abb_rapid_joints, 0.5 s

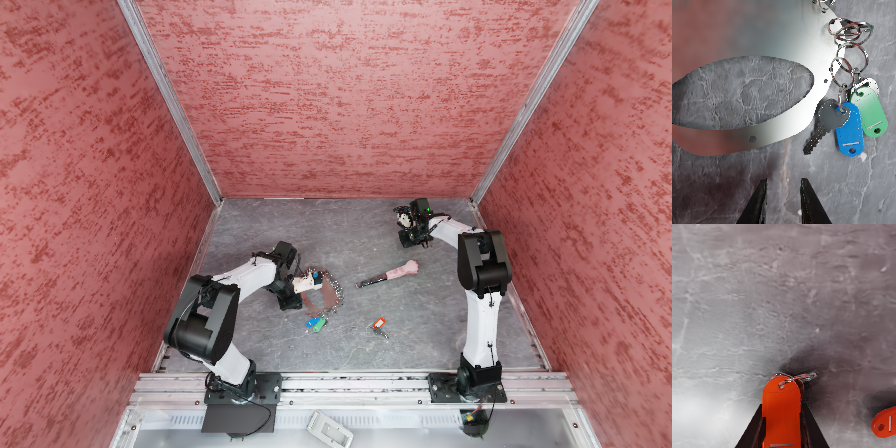R joints 8 127 90 -31 -4 -8, 496 -222 24, 37 11 -92, 31 -95 1, 20. L joints -17 92 50 -44 18 50, 237 177 42, -4 -30 -95, -93 -35 14, 21. Camera -121 66 883, 63 -1 -77, -1 -100 1
T_ROB_R: MoveAbsJ [8.5,126.7,89.8,-30.5,-4.4,-8.4], vmax, fine, tool0;
T_ROB_R: g_MoveTo 20.2;
T_ROB_L: MoveAbsJ [-17.3,92.1,50.0,-44.3,17.7,49.7], vmax, fine, tool0;
T_ROB_L: g_MoveTo 20.9;

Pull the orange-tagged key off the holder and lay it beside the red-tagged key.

T_ROB_R: MoveAbsJ [8.4,129.3,92.1,-28.7,-4.7,-8.3], vmax, fine, tool0;
T_ROB_R: g_MoveTo 41.8;
T_ROB_L: MoveAbsJ [-16.1,90.8,50.0,-45.7,22.9,64.0], vmax, fine, tool0;
T_ROB_L: g_MoveTo 20.0;
